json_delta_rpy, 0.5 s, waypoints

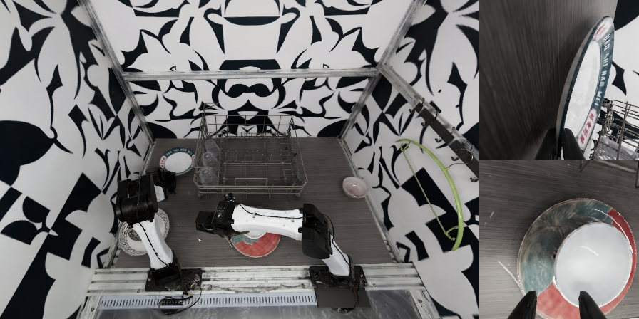R 168 64 112, 38 -20 -90, 9 -96 25, 35. L 471 395 23, 83 -7 -55, 55 -5 84, 5. Camera -129 63 888, 63 -1 -78, -2 -100 0

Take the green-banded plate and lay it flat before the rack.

{"right": {"position": {"x": 0.8, "y": -0.2, "z": 0.4}, "rotation": {"roll": -0.1, "pitch": -0.3, "yaw": 0.0}, "grip": 0.41}, "left": {"position": {"x": -0.7, "y": -0.2, "z": 39.1}, "rotation": {"roll": -0.3, "pitch": -0.3, "yaw": -0.3}, "grip": 0.00}}
